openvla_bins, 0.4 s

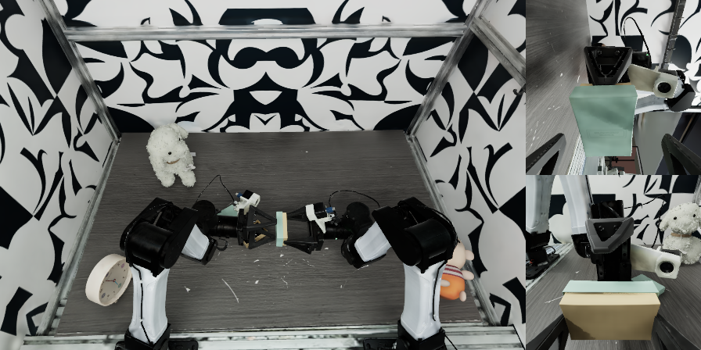R 68 149 849, -100 0 -1, -1 -79 61, 75. L 23 148 840, 100 6 -4, 1 -59 -81, 90. Camera 876, 1 -60 -80

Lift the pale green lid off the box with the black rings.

128 127 128 128 129 130 205 136 129 128 128 128 129 255
